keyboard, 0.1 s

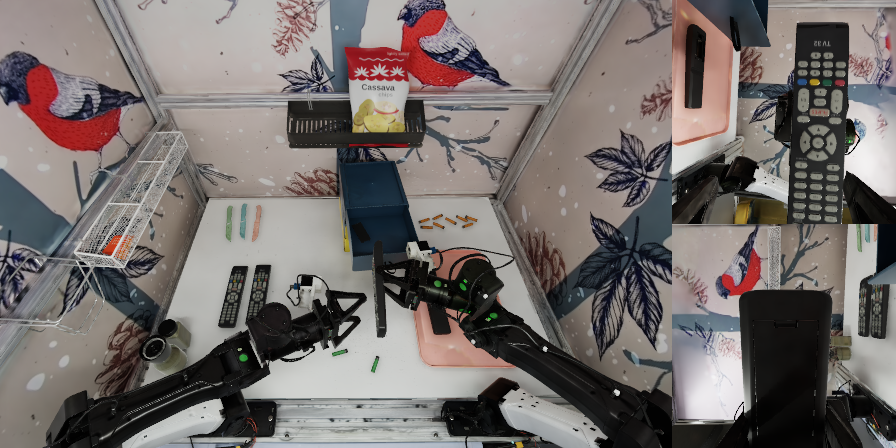R 92 583 338, -96 1 30, 0 100 -2, 48. L 39 610 274, 91 9 41, 7 -100 5, 90. Camera 880, -1 77 64, 100 1 0

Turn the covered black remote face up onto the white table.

R> x18 L> d3 w1
